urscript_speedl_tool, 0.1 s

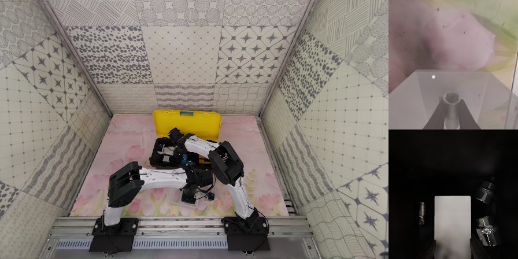R -128 830 455, -44 90 4, 15 2 99, 37. L -20 851 251, -1 100 0, -21 -1 -98, 19. Camera 882, 0 77 64, 100 0 0

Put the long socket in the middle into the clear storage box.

speedl(in_tool([-0.003, 0.003, 0.003, 0.00, 0.00, 0.00]), a=5) # right
rq_move(167) # right
speedl(in_tool([0.000, 0.000, 0.000, 0.00, 0.00, 0.00]), a=5) # left
rq_move(221) # left
